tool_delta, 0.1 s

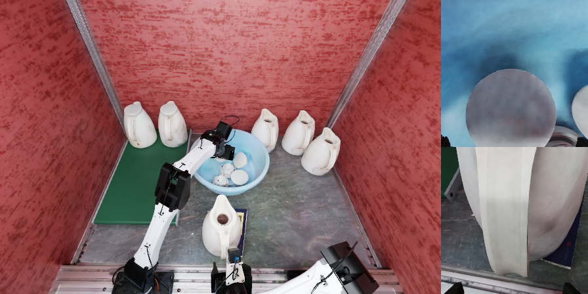R 41 725 156, -18 57 80, 98 9 17, 67. L 24 777 661, 12 86 50, 97 0 -22, 89. Camera 867, 2 74 67, 100 -3 0

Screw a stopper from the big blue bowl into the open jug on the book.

R492500520492501497501 L501500521500500499501
